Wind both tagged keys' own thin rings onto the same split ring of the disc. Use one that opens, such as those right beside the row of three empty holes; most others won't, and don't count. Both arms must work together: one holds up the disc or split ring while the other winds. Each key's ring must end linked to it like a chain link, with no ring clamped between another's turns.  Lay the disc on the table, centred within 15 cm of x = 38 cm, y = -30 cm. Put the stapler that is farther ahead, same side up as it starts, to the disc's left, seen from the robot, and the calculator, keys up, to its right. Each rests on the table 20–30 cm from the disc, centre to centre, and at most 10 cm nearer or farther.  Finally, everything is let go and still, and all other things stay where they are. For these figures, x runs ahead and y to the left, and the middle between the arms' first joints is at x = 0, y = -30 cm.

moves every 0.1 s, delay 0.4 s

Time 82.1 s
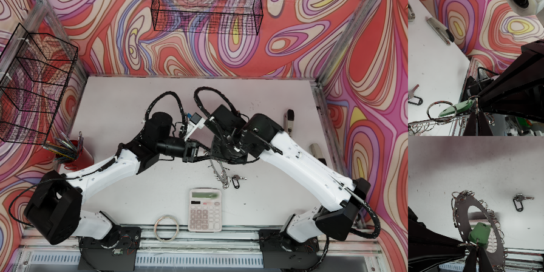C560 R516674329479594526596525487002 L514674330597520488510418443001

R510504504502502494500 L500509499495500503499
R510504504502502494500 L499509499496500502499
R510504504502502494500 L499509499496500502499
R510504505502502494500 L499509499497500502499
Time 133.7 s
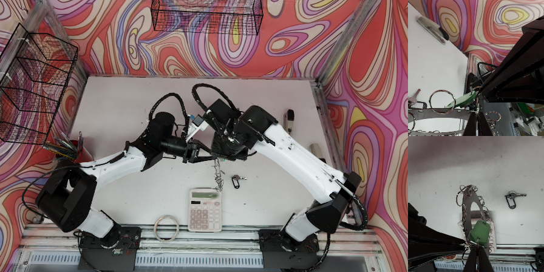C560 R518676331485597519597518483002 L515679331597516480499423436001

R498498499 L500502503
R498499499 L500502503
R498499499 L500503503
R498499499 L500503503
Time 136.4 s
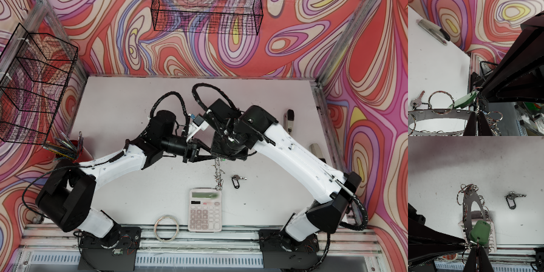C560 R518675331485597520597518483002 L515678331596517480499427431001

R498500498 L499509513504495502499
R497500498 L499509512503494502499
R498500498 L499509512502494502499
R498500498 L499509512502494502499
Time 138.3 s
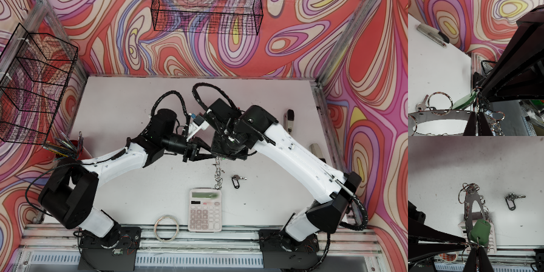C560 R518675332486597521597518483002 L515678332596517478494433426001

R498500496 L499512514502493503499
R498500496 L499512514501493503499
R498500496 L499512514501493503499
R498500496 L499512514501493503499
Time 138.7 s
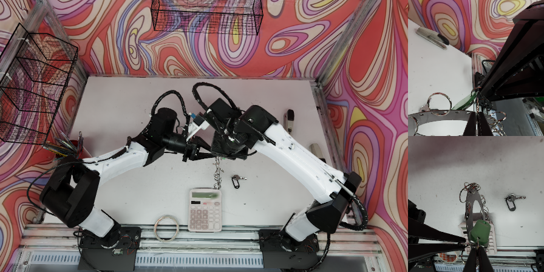C560 R518675332486597521597518483002 L515678332596516477492437423001

R498500496 L499512514501493503499
R498500496 L499512514501493503499
R499500496 L499512514501493503499
R498500496 L499512514501493503499
R498500496 L499512514501493503499
R498500496 L499512514501493503499
R499500496 L498512515506494503499
R499500496 L498512516511495502499
R499500496 L497513517514495502499
R499500495 L497514518516496501499
R499501495 L497514517512495502499
R499501494 L498514516508494503499
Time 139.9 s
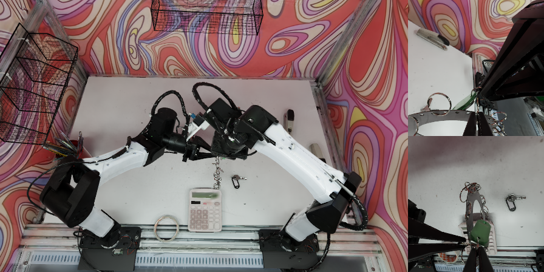C560 R518675332486597521597518482002 L515678333596516477491440421001

R500501494 L498513515504493503499
R500501494 L498513515502493504499
R500501494 L498513515502492504499
R500501494 L498513515501492504499
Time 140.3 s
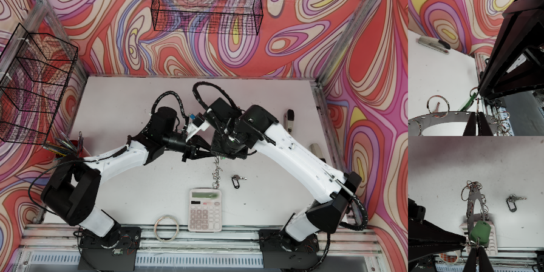C560 R518675333485596522597519482002 L515678333596516476487450414001

R500501494 L498513515501492504499
R500501494 L498513515501492504499
R500501494 L498513515500492504499
R500501494 L498513515500492504499
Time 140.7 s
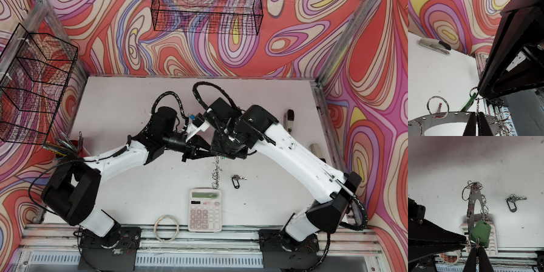C560 R518675333485596522597519482002 L515678333596516476487451414001

R500501494 L498513515500492504499
R500501494 L498513515500492504499
R500501493 L498513515500492504499
R499501494 L499513515498492504499
R499501494 L500513515496491504499
R498501494 L501513515494491505499
R497500494 L502513515493491505499
R497500494 L501513515494491505499
R497500494 L501513514495491505499
R497501493498498501500 L501513514496491505499
R497501493498498501500 L501513514496491505499
R497501493498498501500 L501513514496491505499
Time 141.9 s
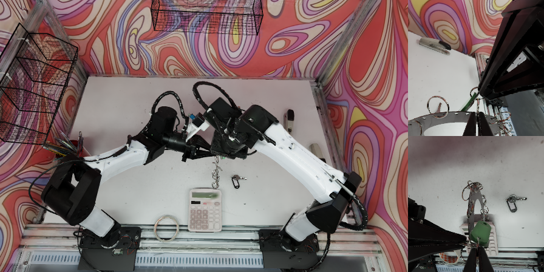C560 R518675333485596522597519482002 L515678334596516476487450415001

R497501493498498501500 L501513514496491504499
R497501493498498501500 L501513514497491504499
R497501493498498501500 L501513514497491504499
R497501493498497501500 L501513514497492504499
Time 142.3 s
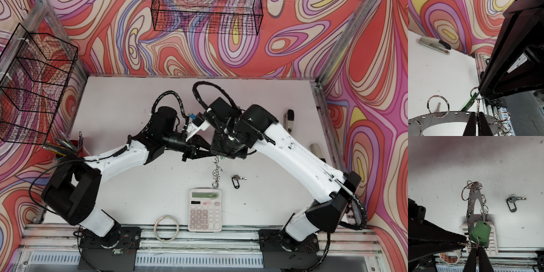C560 R518675333485596522596519482002 L515678334596516476487449415001

R497501493498497501500 L501513514498492504499
R496501493498497501500 L501513514498492504499
R496501493498497501500 L501513514498492505499
R496501493498497501500 L501513514498492505499
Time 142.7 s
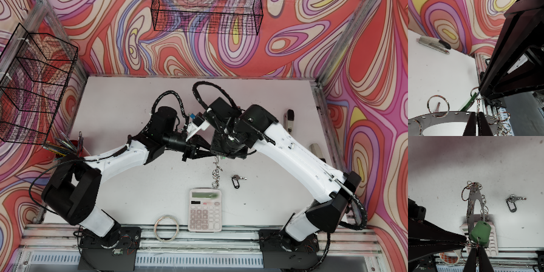C560 R518675333486596522596519481002 L515678334596516476488448415001

R498501493498497501500 L499513514500492504499
R499501493498497501500 L498513514501492504499
R499501493498497501500 L498513514502493504499
R500501492498497501500 L498513514503493504499
R500501492498497501500 L498513514503493504499
R500501493498497501500 L498513515502492504499
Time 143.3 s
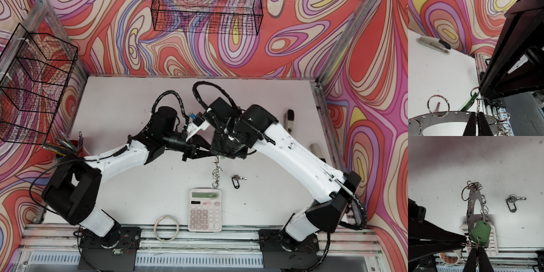C560 R518675333486596522596519481002 L515678334596516476488448416001

R500501492498497501500 L498513514501492504499
R500501492498497501500 L498512514500492504499
R500502492497497500500 L498512514500492504499
R500502492497497500500 L498512515500492504499
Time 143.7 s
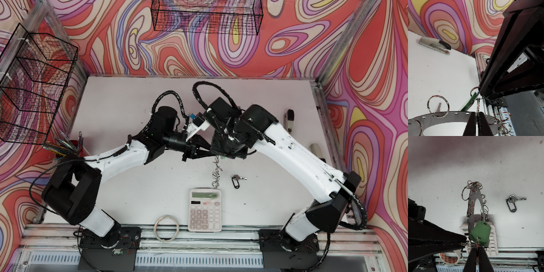C560 R518675333486596522596519481002 L515679334596516476487450414001

R500501492497497500500 L498512515500492503499
R500502492497497500500 L498511515500492503499
R500502492497497500500 L498511515500492503499
R500502492497497500500 L498511515500492503499
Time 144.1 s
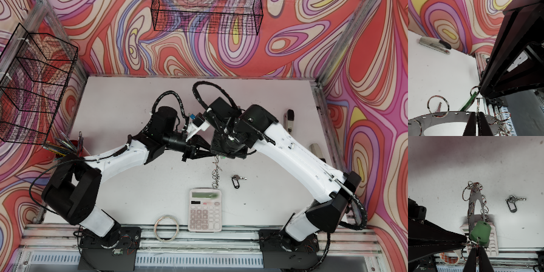C560 R518675333485596522596519481002 L515679334596516476487450414001

R500502492497497500500 L498511515500492503499
R500502492497497500500 L498511515500492503499
R500502492497497500500 L498511515500492503499
R500502492497497500500 L499510515500492504499
R500502492497497500500 L499508516501491504499
R500502492497497500500 L499507516501489505499
R500502492497497500500 L500506517502487506499
R499501492497497500500 L501505517503483508499
R499501492497497500500 L502505517504479510499
R499502491497497500500 L501505518504480509499
R499502491497497500500 L500506518504483507499
R498502489496497501500 L499506517503486505499
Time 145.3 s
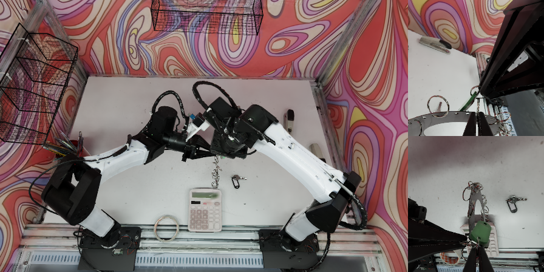C560 R518675333485596523596519481002 L515679334596518477489450414001

R498502489496497501500 L499506517503488504499
R498502489496497501500 L499506517503488504499
R498502489496497501500 L499506517503488504499
R498502489496497501500 L499507516503489504499
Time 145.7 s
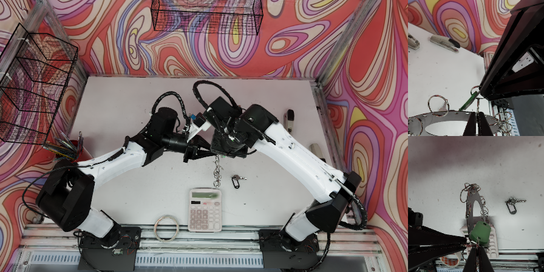C560 R518675334486596524596519481002 L515678334596523485497451413001

R498502489496497501500 L499506517503489504499
R498502489496497501500 L499506517503489503499
R498502489496496501500 L499506516503489503499
R498502489496496501500 L499506516503489503499
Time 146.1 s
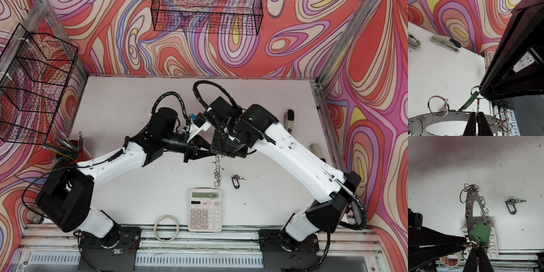C560 R518675334486596524596519481002 L515678334596523485498451413001

R498502489496497501500 L499506516503489503499
R498502489496497501500 L499506516503489503499
R498502489496497501500 L499507516503489503499
R498502489496496501500 L499506516503489503499
R498502489496497501500 L500506516503489503499
R497502489496497501500 L500508518507490503499
R497502489496497501500 L500509520511491502499
R497502489496497501500 L500510523515491501499
R497502489496496501500 L500511524519492501499
R497502489496496501500 L500511523516492501499
R497502488495496501500 L500511522513491501499
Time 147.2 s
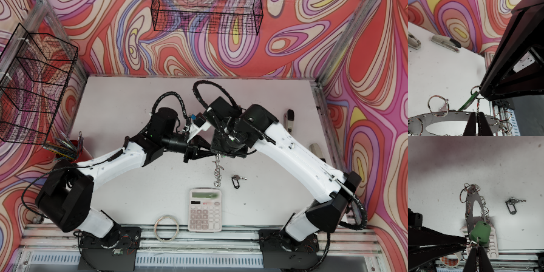C560 R518675334486596524596519481002 L515678334596523485498452412001

R496502487495496501500 L499511521509490502499
R496502487495496502500 L499511520507490502499
R496502487495496502500 L499511520506490502499
R496503487495496501500 L498511520505490502499
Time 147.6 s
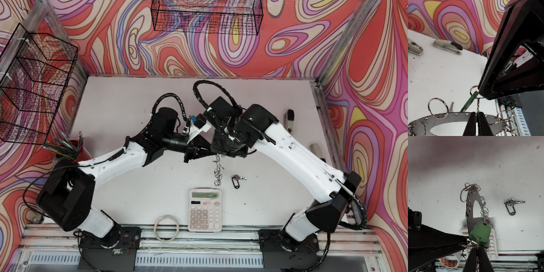C560 R519675334487596525596518481002 L516679335596523486496460408001

R495503487495496501500 L498511520505490502499
R495502486495496502500 L498511519505490503499
R495502486495496502500 L498511519505490503499
R495502486495496501500 L498511519505490503499
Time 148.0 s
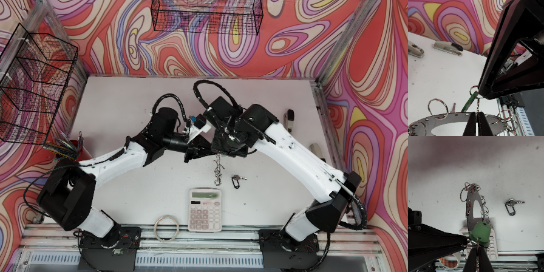C560 R519675335487596525596518481002 L516679335596522486495463407001

R495502486495496501500 L498511519504489503499
R495502486495496502500 L498511519504489503499
R495503486495496502500 L498511519504489503499
R500500500500500500500 L500500500500500500499
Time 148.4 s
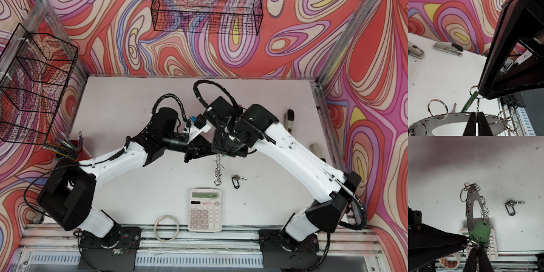C560 R519675335487596525596518481002 L516679335596522486495464407001

hold
hold
hold
R500500499500500500508
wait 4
R499501496
R499501493
R499502492
R499502490
R498503488 L500500502
R499503488 L500500502
R498503487 L500500503
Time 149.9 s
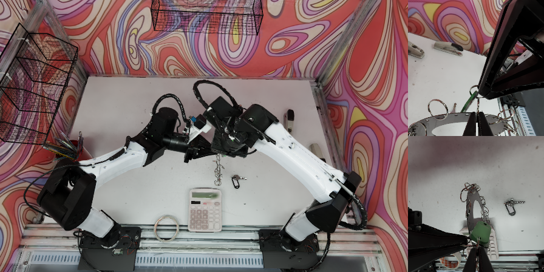C560 R519675334487596525596518479002 L516679335596522485494464407001

R498504487 L500500505
R498504488 L500501506501497501499
R498504489498497500500 L501501507501496501499
R499504490498497500500 L501501508501495501499
